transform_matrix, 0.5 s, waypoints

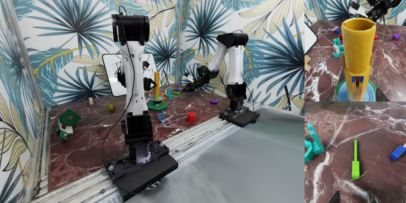R 402 -336 41, 74 37 -57, 45 -89 0, 31. L 333 26 153, 16 -95 -28, -99 -17 1, 46. Camera -301 462 349, 77 -53 -36, -57 -82 0
right matrix: 0.504 0.453 0.736 0.402 0.256 -0.892 0.373 -0.336 0.825 0.000 -0.565 0.041; gripper: 0.031
left matrix: 0.060 -0.986 0.158 0.333 -0.270 -0.168 -0.948 0.026 0.961 0.014 -0.277 0.153; gripper: 0.046

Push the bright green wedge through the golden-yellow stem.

right matrix: 0.495 0.463 0.735 0.440 0.259 -0.886 0.384 -0.319 0.829 0.000 -0.559 0.016; gripper: 0.032
